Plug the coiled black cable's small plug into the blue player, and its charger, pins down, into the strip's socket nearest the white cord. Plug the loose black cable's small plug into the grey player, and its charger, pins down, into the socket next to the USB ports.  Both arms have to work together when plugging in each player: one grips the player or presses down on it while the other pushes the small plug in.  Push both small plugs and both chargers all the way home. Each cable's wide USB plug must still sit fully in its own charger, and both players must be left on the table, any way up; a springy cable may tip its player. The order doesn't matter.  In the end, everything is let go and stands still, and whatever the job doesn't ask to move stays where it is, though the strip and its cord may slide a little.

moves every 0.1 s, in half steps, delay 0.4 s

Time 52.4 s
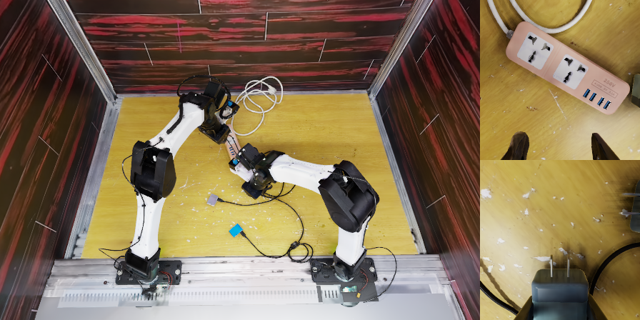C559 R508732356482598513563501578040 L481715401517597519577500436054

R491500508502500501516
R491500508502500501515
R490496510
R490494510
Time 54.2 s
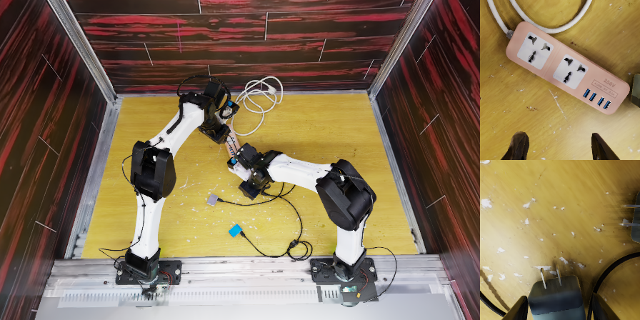C559 R507732357482598513563501578055 L481715401517597519577500436054

R574444584460438565506
R572466577469432578508 L516504493499502502500
R561466571481434590506 L532510483496502502500
R554450576503444603508 L570522459492502506500
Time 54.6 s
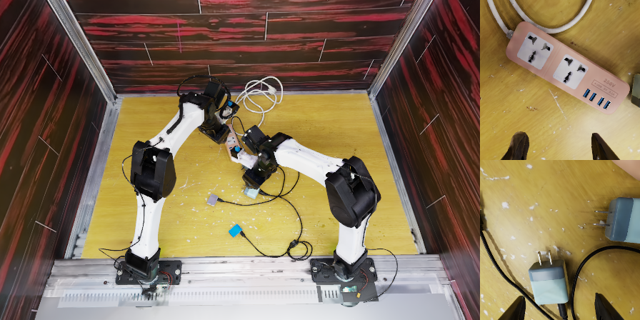C559 R510720365473596503557514581060 L481715401517597519577500436054

R551436586522456611506 L599532442488500511500
R551436589542472609508 L620544433487500513500
R552440594555484607505 L624552436487496515500
R544450575554494588505 L594552455490492512500
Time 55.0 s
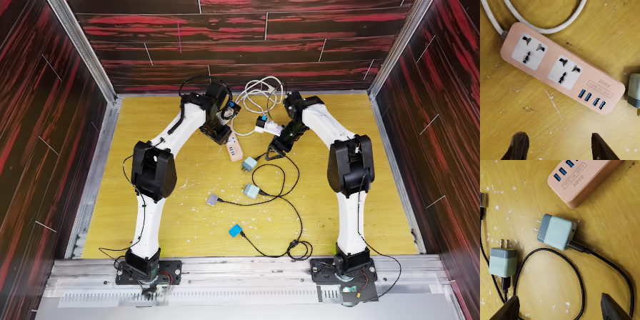C559 R525716388444581485530537588071 L483715400517597518576499435054

R536454566553500574500 L563546474494490511500
R521464535535502552500 L523532491495490509500
R511466522525502539500 L499522507499488507500
R505474507513502526500 L491518514499490507500
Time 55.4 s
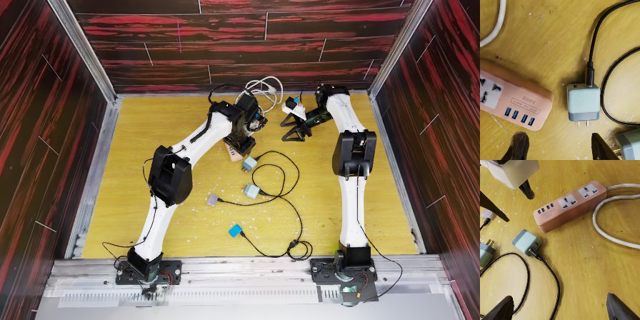C559 R538712408414550492504523597080 L505718388515598513572498431054

R503480503505502519500 L491520511499494507500
R503488500500502516500 L493520512498494506500
R503490497497502513500 L494524511498496506500
R504492495497502513500 L492522509499496504500
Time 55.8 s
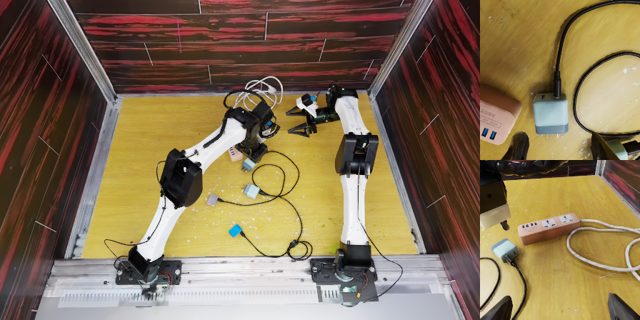C559 R543709415405532500501504600081 L512720384513598511573498432054

R504492495497502510500 L491514505
R504496495495502509500 L493506505
R504494498498502506500 L496504502
R503494497
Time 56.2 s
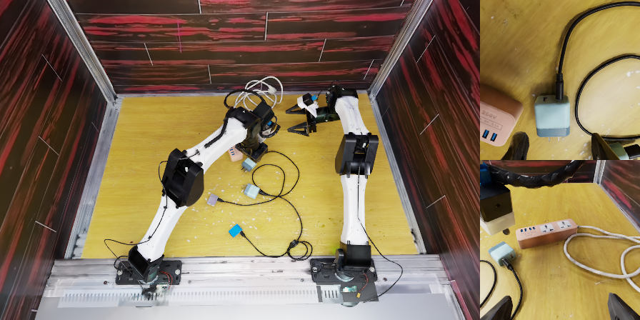C559 R542708416404529501501501600081 L512721385512599511574499433054

R503496497
R500492497
R499486502
R499486502
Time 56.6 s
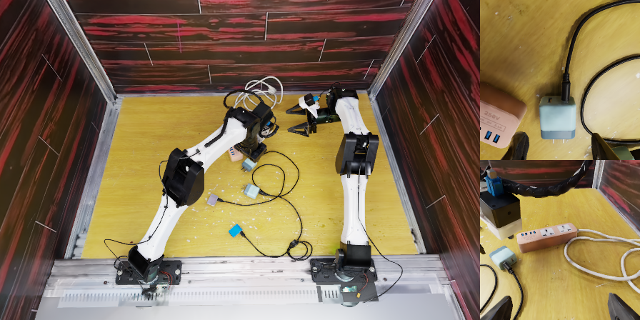C559 R543708415403525501502502600081 L511722386510599511575500434054

R499486502 L503496500
R500486500 L503496500
R500486500 L501496498
R500488500 L501496498
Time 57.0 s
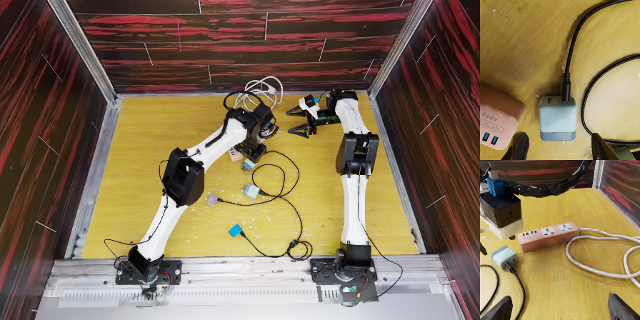C559 R543709415403524501502504600081 L511723386510599511575500434054

R500490500 L501496498
L501496498
L500496500
L500496500
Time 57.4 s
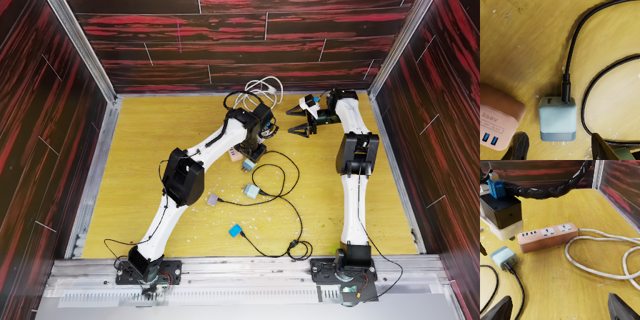C559 R543708415403524501502503600081 L511723386510599511575500434054

L501496498
L497502497496500505500
L491508495492500506500
R500504500 L493524499491498508500
R500504500 L494544501490500510500
R500506500 L494552501490500510500
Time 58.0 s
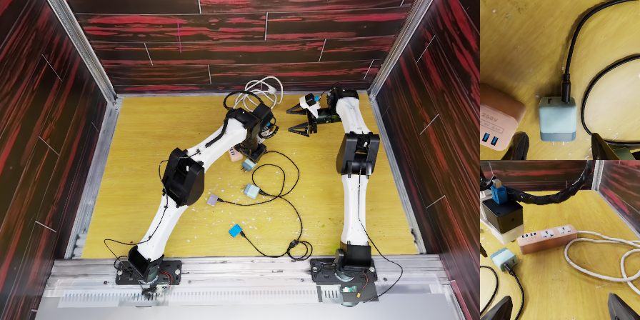C559 R543707415403524501502502600081 L511723386510599511575500434054

R501506498 L494550501490500510500
R500508497 L496538502492500506500
R500508497 L496530505496500505500
R500508497 L495528503496500505500
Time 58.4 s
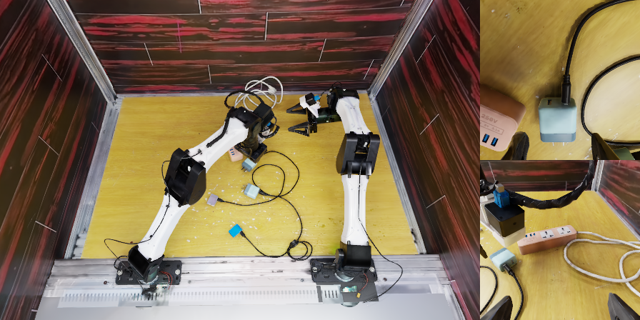C559 R543706415403524502502501600081 L511725386508599509575500434054

R501508498 L495528503496500505500
R501506498 L496534502495500506500
R498506499 L495536503496500505500
R498506499 L496534505
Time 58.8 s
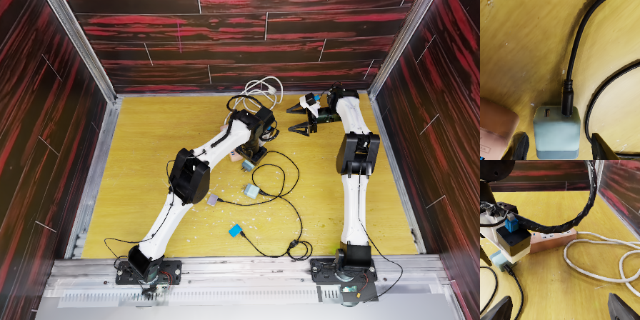C559 R543706415403524502502501600081 L511729386506600506575500434054

L496526505
L496524502
R500498503 L494522501
L494520501
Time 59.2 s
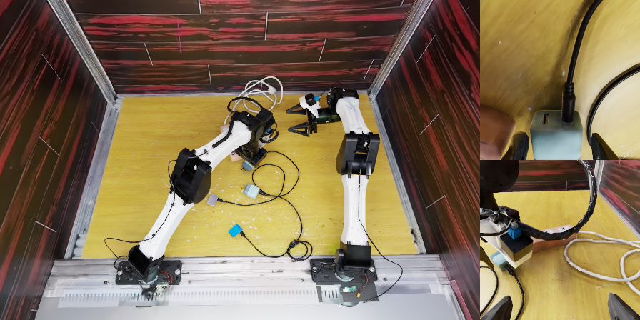C559 R543707415403524501502502600081 L510732385505600505575500434054

L493520499
L493520499
L494518501
L494516501
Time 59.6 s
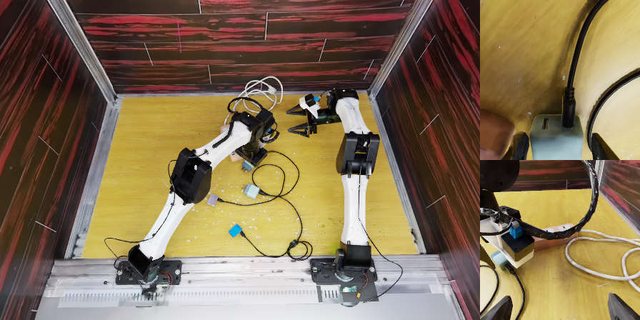C559 R543708415403524501502503600081 L511732386505600505575500434054

L494510501
L496500502
L499494502
L499494502
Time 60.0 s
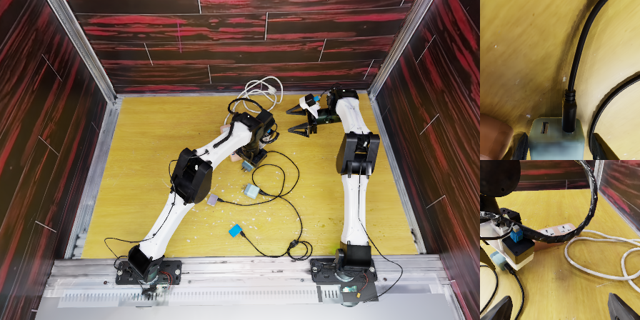C559 R543708415403524501502502600081 L511734386504600504575500434054

L502494501
L502494501
L500494500
L502494501
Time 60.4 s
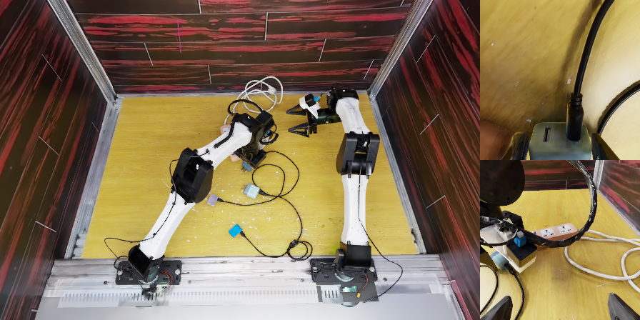C559 R543708415403524501502502600081 L510736386503600504575500434054

L502494501
L500494500
L502494501
L502496501500500500460
L502494501500500500460
L502496501500500500461
L500502500500500500460
L500504500500500500460
L500504500
L500506500
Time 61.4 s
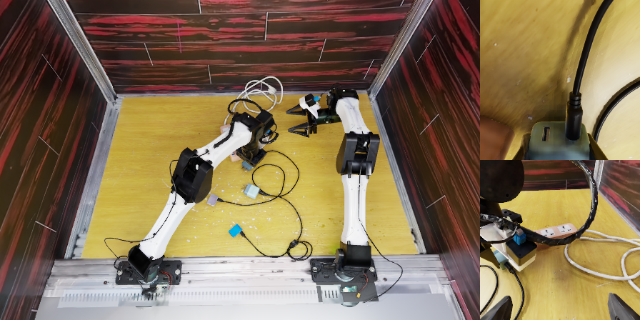C559 R543708415403524501502502600081 L510735386504600504575500434041

L502504501
L505504504501500498490
L510492510509500492490
L514480517514500486490
L520442519527500473490
L527400524540500460490
R502498504503500500500 L530370533550500442490
R501498508507500501500 L538342549556500425490
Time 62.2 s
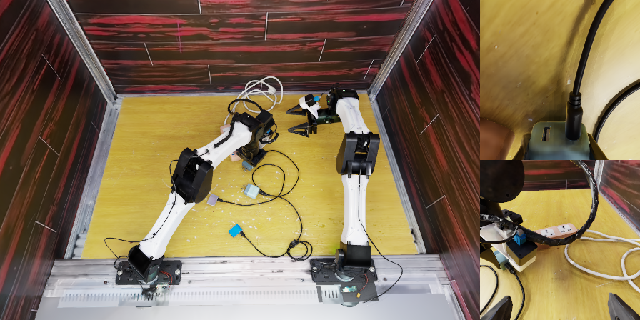C559 R543708415403524501502502600081 L510735386504600505575500434041

R490504512513498500500 L531346569560500404490
R477516515514498499500 L521360579559502393490
R459524515513500500500 L507384580559508390490
R436528512510500500500 L503388578563516391490
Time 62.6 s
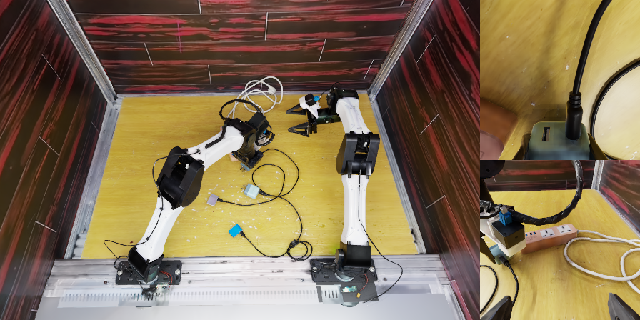C559 R543707416403525502502501600081 L509730385516598515575498434041

R421526508507500501500 L503380569572526396490
R419522511504500501500 L502364561582534399490
R435524506496502502500 L497356554590542409490
R453526503487502500500 L488368547596546418490
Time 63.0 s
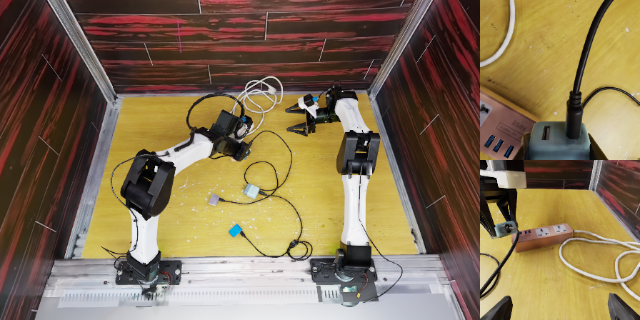C559 R541709416403525503502497600081 L503721392551579535574480436041

R476522504490504500500 L480408538593548437490
R491514505494502501500 L471440526587548450490
R496514502 L478456518578542465490
R496510502 L489452517571536473490
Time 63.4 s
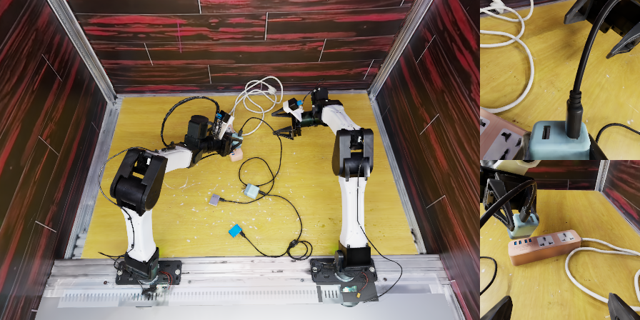C559 R529712415403525501501499600081 L497714403579540547559471425041

R497510500 L506456502556526482490
R497510500 L515474491539518488490
R497510500 L521490481522512492490
R497512497 L522496482514508496490
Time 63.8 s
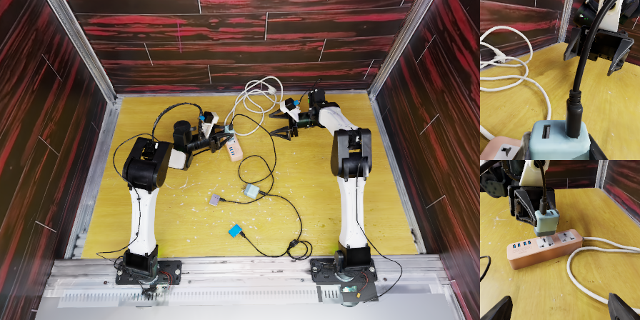C559 R527713415403525501502503600081 L490716411591508541542484411041

R497512497 L519488487511506496490
R498512496 L517480488511506496490
R497508497 L517482488511506496490
R497508497 L514482489510506498490
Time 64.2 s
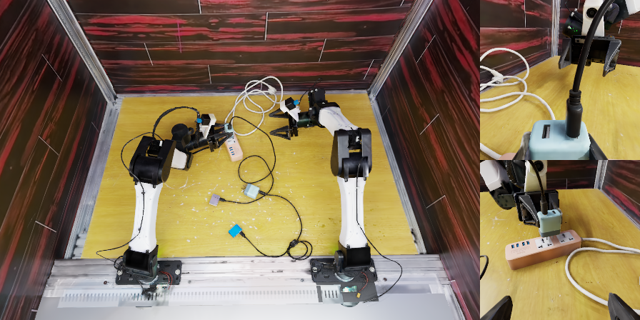C559 R527713416403524502502502600081 L490717412593498536536494407041

R498508499 L514484489510506498490
R498508499 L514484489508506496490
R501508498 L513486490508506496490
R501506498 L508490494505504497490
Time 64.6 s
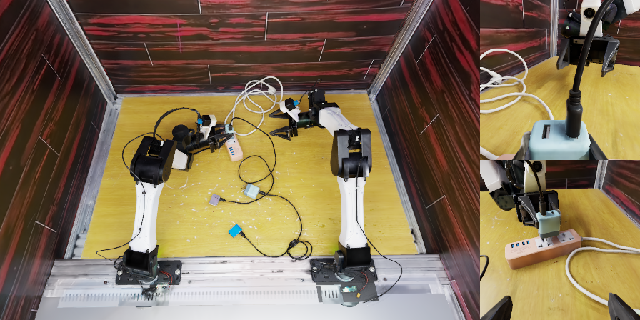C559 R527713416403524501502502600081 L491717412593497536536496407041

R501506498 L503494500
R500506500
R500506500
R502504501
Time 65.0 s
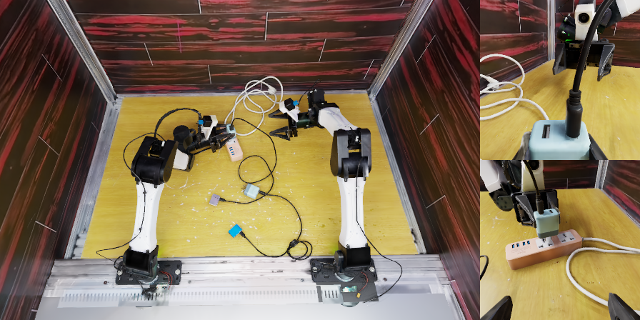C559 R526713415403524501502502600081 L492715410594495534534498406041

R500504500
R500504500
R500504500
hold
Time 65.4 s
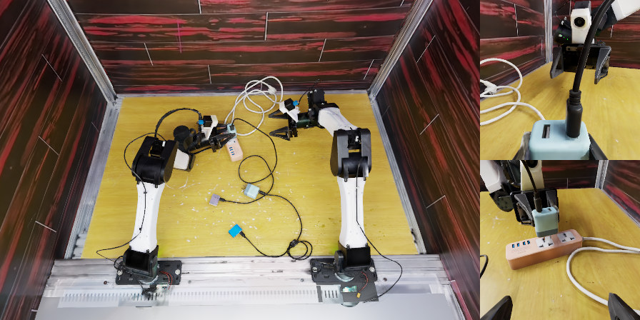C559 R526713415403524501502503600081 L493715410594494533533499405041

hold
hold
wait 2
L500502500
L504504498
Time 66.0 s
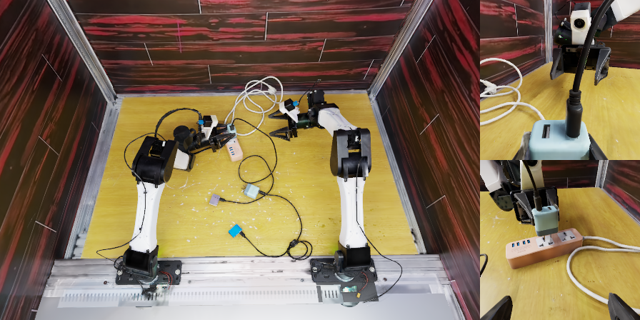C559 R526714415403525501502503600081 L493715410594494533533499405041

L504504498
L505504497
L508504496
L508504496
L509506495
L509506495
L508510496
L505512497
L504516498
L504514498
L504512498
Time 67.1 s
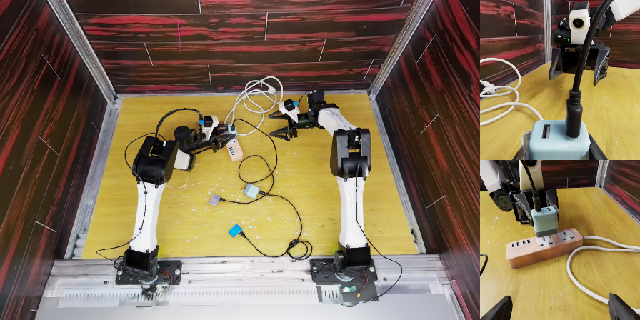C559 R526714415403525501502503600081 L494715410594494532532499405041

L504508498502498501490
L504512498
L503514500
L501518498499498502490
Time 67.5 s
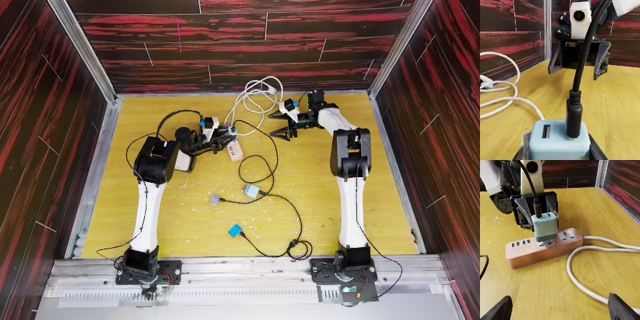C559 R526714415403525501502503600081 L494717410595495532532497405041

L501516498
L503508500
L503506500
L503506500
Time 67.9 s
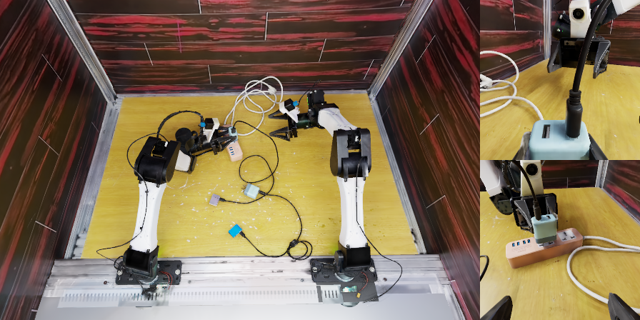C559 R526714415403525501502503600081 L494719409595495532532497405041

L503506500
L503506500
L503506500
L503504500
L503504500
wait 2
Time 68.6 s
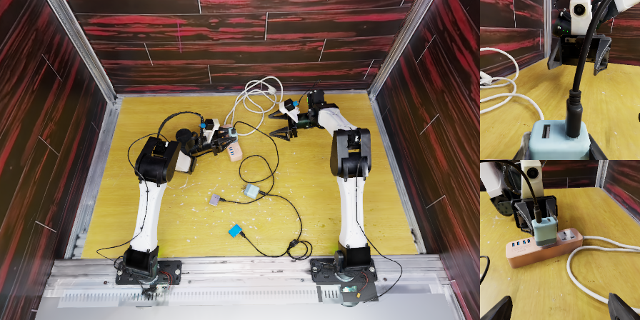C559 R526714415403525501502503600081 L494720409594495532532497405041

hold
hold
hold
hold
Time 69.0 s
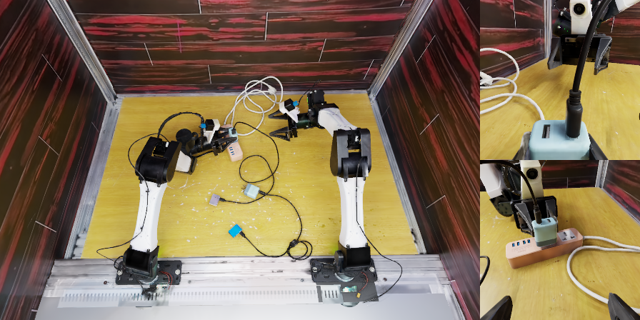C559 R526714415403525501502503600081 L494720409594495533533497405041

L499530494487502503490
L499556492481502505490
L496600479462504508490
L495644468443504513490
L495658462435506514490
L494666457429506514490
L494666457428506516490
L494664457426506514490
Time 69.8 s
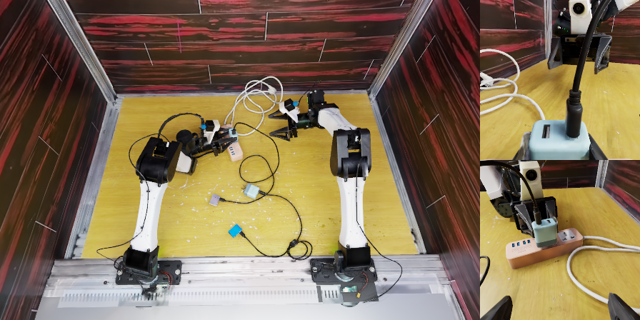C559 R526714415403525501502503600081 L494721409594494533533499406041

L497622472444504511490
L499580486464504506490
L499540494479502504490
L500502500496502499490
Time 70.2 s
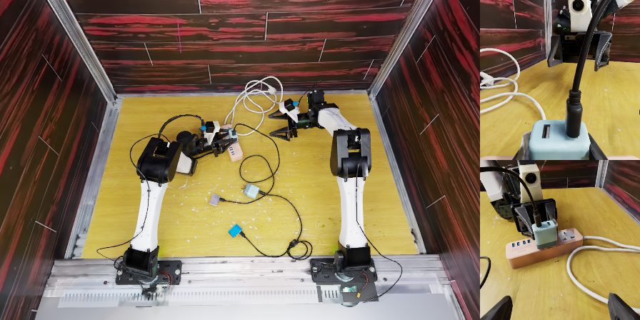C559 R526714415403525501502503600081 L494721409594494533533500406041

L500504500
L500508500494502501490
L500508500494502501490
L500508500494502501490
L500508500494502501490
L500508500492502501490
L500508500494502501490
L500508500494502501490
L500508500494502501490
L498508499
L498506499
L498506499
L498506499
L500506500
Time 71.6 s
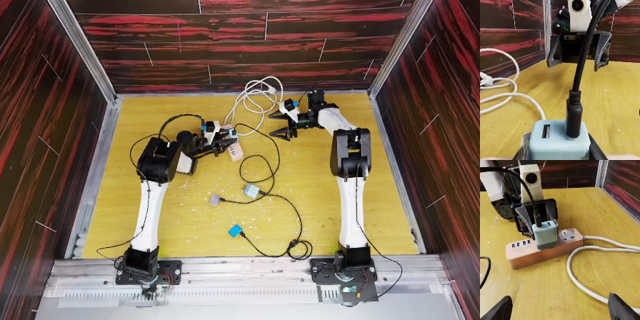C559 R526714415403525501502503600081 L494721409594494533533500405041

L500504500497500500490
L496502499500500500514
L491500498502500501506
L479500491503502500508
L469494485506502499500
L442496476495500503508
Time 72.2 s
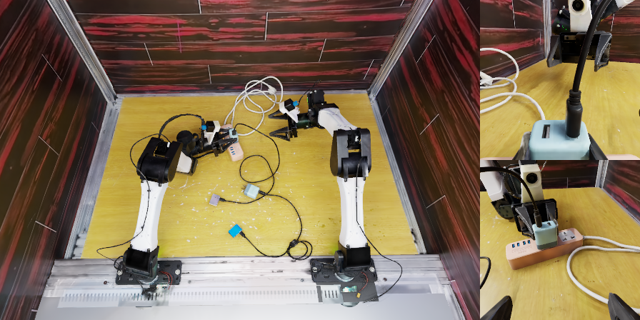C559 R526714415403525501502503600081 L494721409594494532533499405041

L421494474483496504507
L430496440471486533506
L453498412463482560500
L482482387476500589500
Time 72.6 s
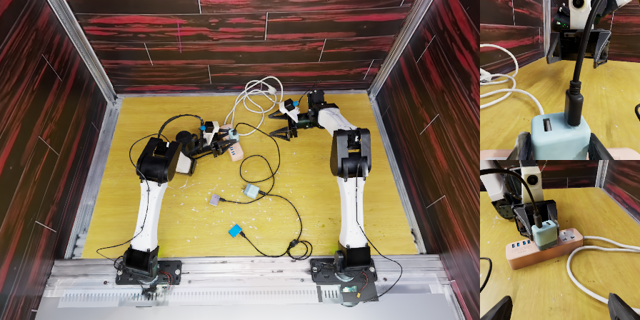C559 R526714415403525501502503600081 L492723408595495532532497405049

L497476381493520606500
L501476385504546612500
L498478377506564616500
L494466387508586610500
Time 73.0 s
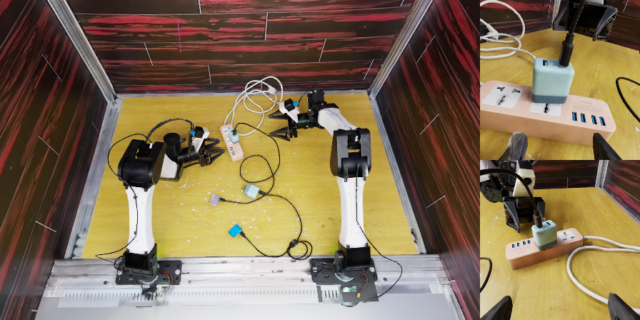C559 R526714415403525501502503600081 L481726398591519538541481411056

L490450389507600602500
L490450401506608590500
L491462410501608581500
L504502416499592580500
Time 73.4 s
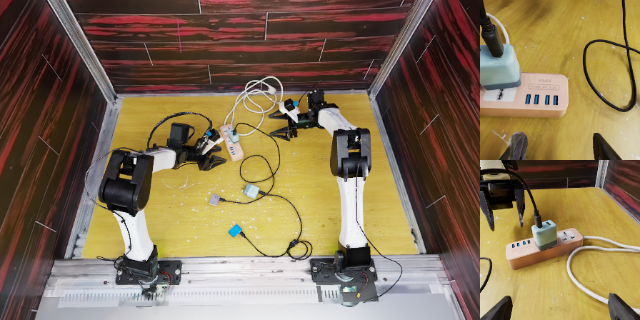C559 R526714415403525501502503600081 L484723386578558523532494406056

L516522417505574579500
L545522413518552576500
L572512422531534572500
L582506435536518560500
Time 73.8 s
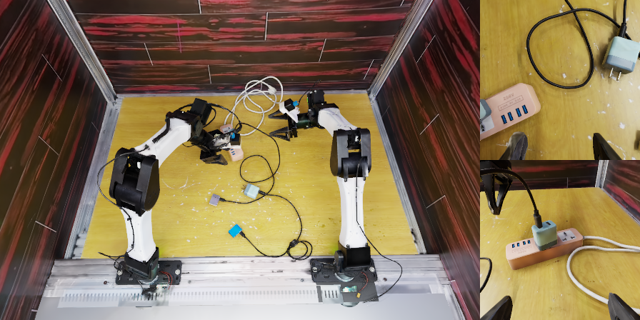C559 R526714415403524501502503600081 L489715378551586496486504401056

L580506449535504552500
L557504474527494533500
L539498490520488519500
L514488509515488507500
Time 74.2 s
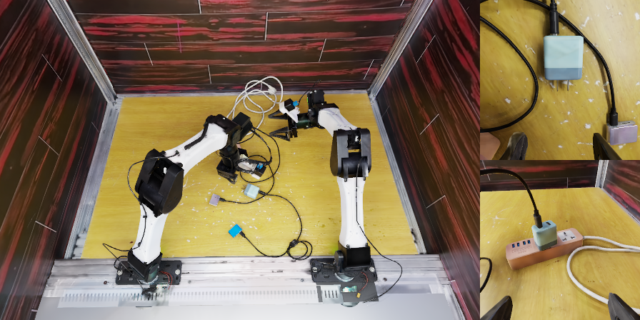C559 R526714415403524501502503600082 L499721361511599488456495411056

L507480516513490500500
L506478515511496496500
L509478515509498495500
L509480515508500494500
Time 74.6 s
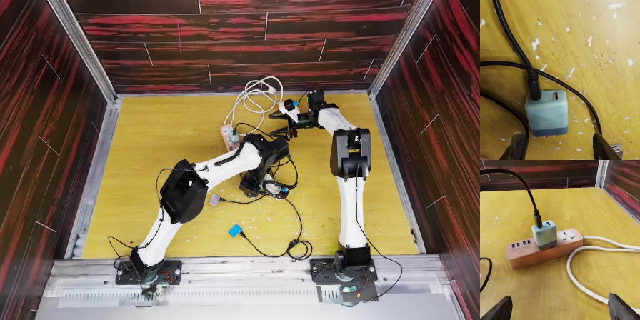C559 R526714415403524501502503600082 L510725353491600498454494412056

L511480514508500494500
L511482512508500494500
L508484509505500494500
L505488507504500495500
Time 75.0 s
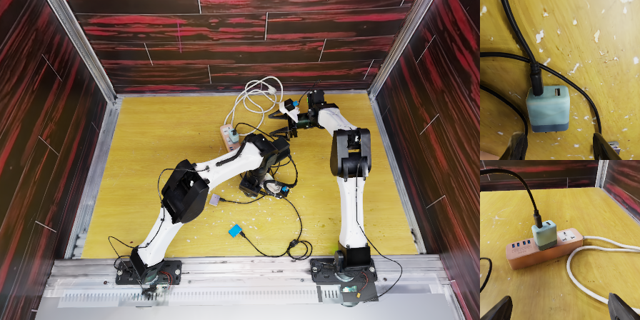C559 R526714415403524501502503600082 L509725353489599499457494410056

L506490505504500495500
L507490504504502495500
L505490504
L503490503
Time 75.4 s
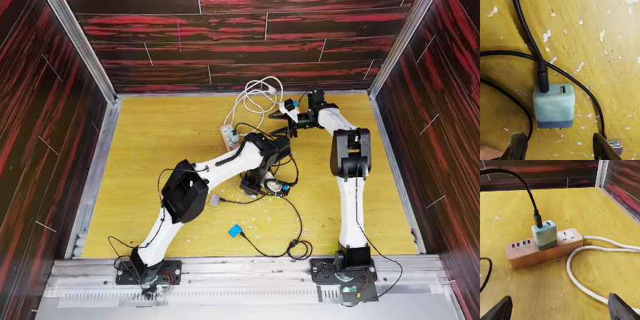C559 R526714415403524501502503600082 L510724354489599501457496410056

L502490501
L500490500
L500490500
L500494500
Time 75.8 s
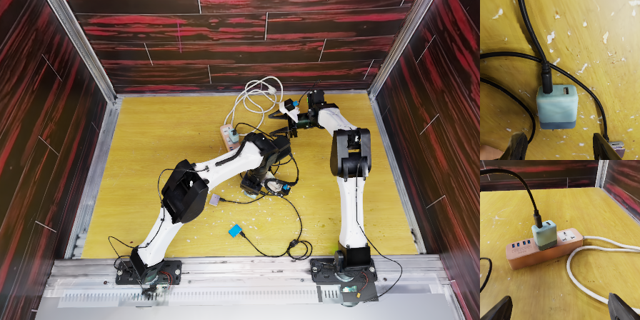C559 R526714415403524501502503600082 L511724355490600502457497410056

hold
hold
hold
hold
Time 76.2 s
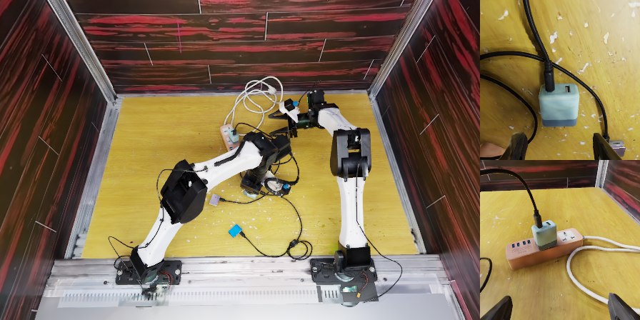C559 R526714415403524501502503600082 L511722355492600503457499410056

L503504500500500503500
L507508498501500506500
L510518498504500508500
L508534494503500513500
L504556493502498517500
L501566496502496517500
L499572502500496516500
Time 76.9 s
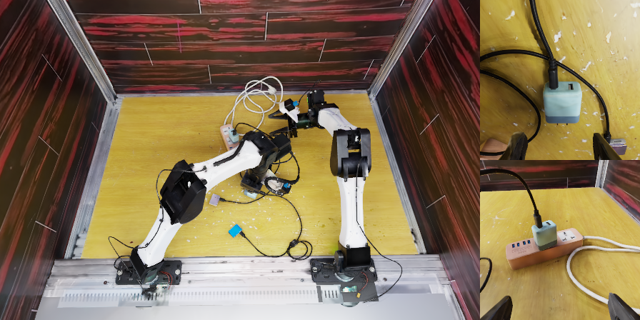C559 R526714415403524501502503600082 L512721356492600505457501410056

L496568499500496513500
L492566494497496513500
L492564488494496513500
L492562488494498513500
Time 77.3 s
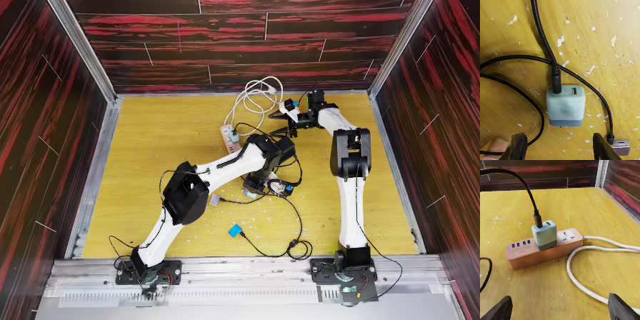C559 R526714415403524501502503600082 L513723356489599508456503410056

L493564486494498513500
L490566487493498512500
L490562487493498512500
L490556487493496512500
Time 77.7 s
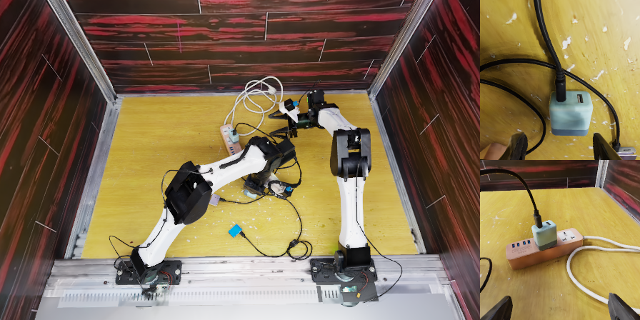C559 R526714415403524501502503600082 L513726357488599510456504410056

L492550488494496511500
L492548488494498511500
L492548488494498511500
L491546485493498512500
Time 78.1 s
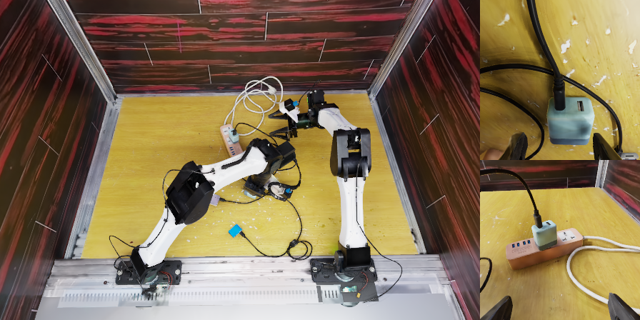C559 R526714415403524501502503600082 L513728357487599510456503410056

L490542487494498511500
L493526489495498506500
L497508495
L502496501
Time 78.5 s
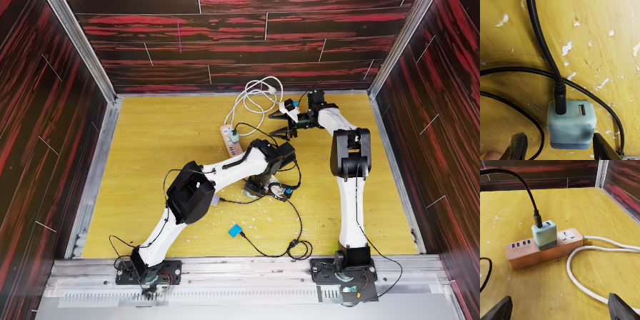C559 R526714415403524501502503600082 L513730357486599509456502410056

L503494503
L503494503
L503494503
L503494503
